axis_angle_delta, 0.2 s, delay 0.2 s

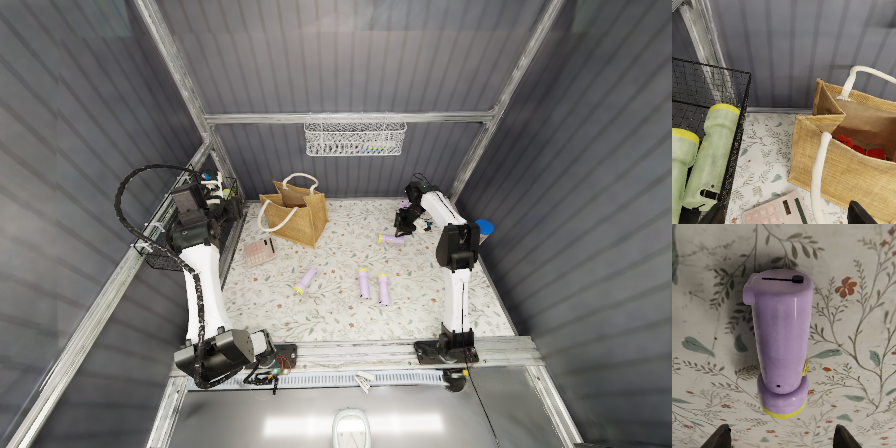R 461 -212 92, 4 31 -95, -99 11 0, 49. L 373 394 384, 91 3 -42, 3 -100 0, 61. Camera -133 62 875, 63 0 -77, -2 -100 -1

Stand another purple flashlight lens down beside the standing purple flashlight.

right position: 0.8 0.3 -1.6; rotation: -0.03 -0.95 -0.30 1.3; gripper: 4.8
left position: -0.8 -0.6 -1.1; rotation: -0.18 0.80 0.57 4.4
